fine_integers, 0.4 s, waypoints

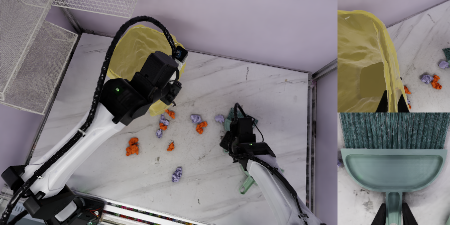R 366 -229 17, 25 -8 -96, -29 -96 1, 21. L 474 50 241, 60 -22 -77, -42 -90 -8, 7. Camera 234 1 770, 25 6 -97, 22 -98 0
36591,-22941,1707,30354,-4503,4054,2118,47442,5035,24106,28063,-6600,10400,665

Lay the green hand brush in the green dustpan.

36382,-23046,5087,30360,-4509,3904,1048,47110,4915,26503,28035,-6603,10524,0
